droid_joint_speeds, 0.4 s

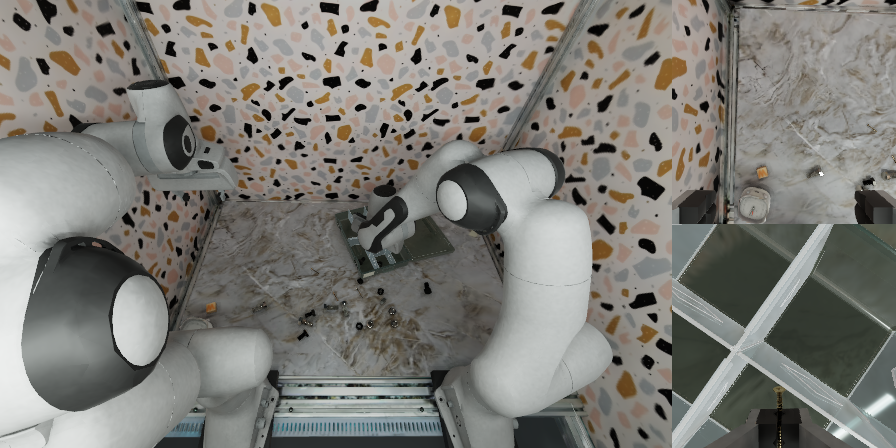R joints 21 34 2 -127 -5 160 108, 493 -92 33, 0 -1 -100, -58 -81 1, 2. L joints 5 -27 8 -141 4 114 54, 390 406 383, 0 0 -100, 3 -100 0, 78. Camera -131 68 894, 65 -1 -76, 0 -100 1

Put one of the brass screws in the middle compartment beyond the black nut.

[0.03, -0.02, -0.02, -0.04, 0.04, 0.02, -0.03, 1.00, 0.00, 0.00, 0.00, 0.00, 0.00, 0.00, 0.00, 0.00]
